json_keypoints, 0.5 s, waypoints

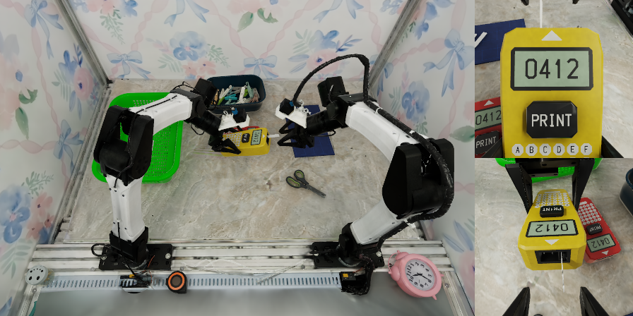R 312 -125 180, 11 74 -66, 98 -19 -6, 43. L 333 9 127, -15 -77 -62, -98 18 2, 71. Camera -182 29 842, 53 -2 -84, -1 -100 1
{"right": {"points": [299.3, -213.9, 259.5, 281.2, -118.6, 182.2, 343.2, -130.6, 178.6]}, "left": {"points": [351.1, 101.7, 200.8, 287.8, 17.1, 127.9, 377.6, 0.8, 125.9]}}

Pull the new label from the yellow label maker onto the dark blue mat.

{"right": {"points": [303.5, -213.1, 252.5, 294.1, -114.0, 180.8, 343.8, -122.1, 180.8]}, "left": {"points": [351.5, 101.4, 201.1, 293.6, 15.5, 128.4, 372.5, 1.1, 126.9]}}
